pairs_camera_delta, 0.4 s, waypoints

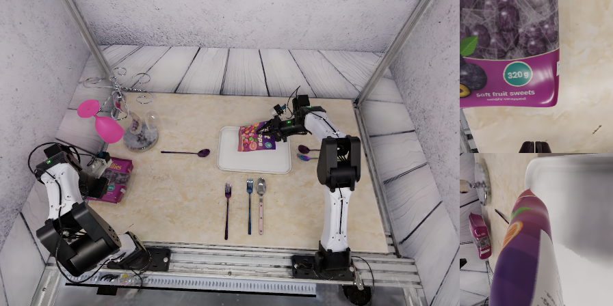R 125 -77 1005, -87 18 47, 49 46 74, 24. L -431 130 859, 4 37 93, 98 19 -11, 0. Camera 927, 0 -51 -86

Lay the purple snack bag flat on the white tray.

R: position x=+5 y=+15 z=+11 rotation rx=-1.9 ry=-2.8 rz=+0.1 grip=-24 | L: position x=+0 y=+0 z=+0
